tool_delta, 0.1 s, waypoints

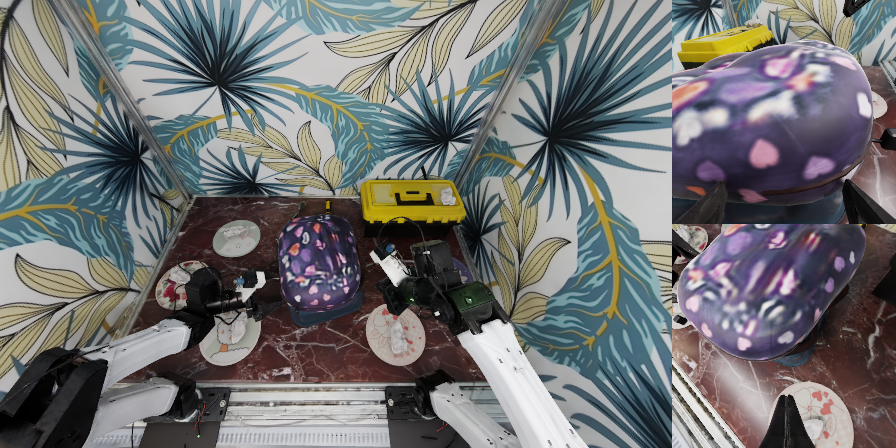R 116 574 260, -49 76 43, 75 11 65, 0. L -153 660 289, 92 22 34, 33 8 -94, 81. Camera 799, 1 78 62, 100 -1 0

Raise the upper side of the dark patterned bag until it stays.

R496554556542542466500 L500500500501499501499
